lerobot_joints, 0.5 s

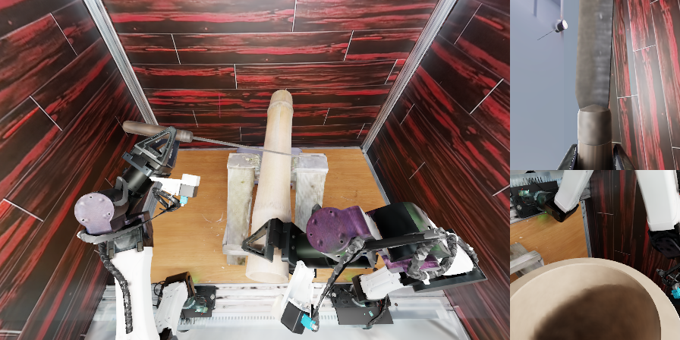R joints 93 88 128 -77 12 -84, 14 44 455, 15 79 -59, 8 59 81, 89. L joints 14 47 66 24 48 80, 221 232 580, 67 -60 44, 57 4 -82, 25. Camera -118 58 878, 63 0 -78, -1 -100 -1
{"right_j1.pos": 92.6, "right_j2.pos": 87.6, "right_j3.pos": 128.1, "right_j4.pos": -76.7, "right_j5.pos": 11.7, "right_j6.pos": -83.8, "right_grip.pos": 99, "left_j1.pos": 14.2, "left_j2.pos": 47.3, "left_j3.pos": 65.7, "left_j4.pos": 24.3, "left_j5.pos": 47.7, "left_j6.pos": 80.3, "left_grip.pos": 27}

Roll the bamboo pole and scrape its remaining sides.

{"right_j1.pos": 92.0, "right_j2.pos": 94.9, "right_j3.pos": 142.1, "right_j4.pos": -91.3, "right_j5.pos": 6.8, "right_j6.pos": -84.9, "right_grip.pos": 100, "left_j1.pos": 14.6, "left_j2.pos": 47.5, "left_j3.pos": 65.7, "left_j4.pos": 25.7, "left_j5.pos": 48.1, "left_j6.pos": 80.2, "left_grip.pos": 0}
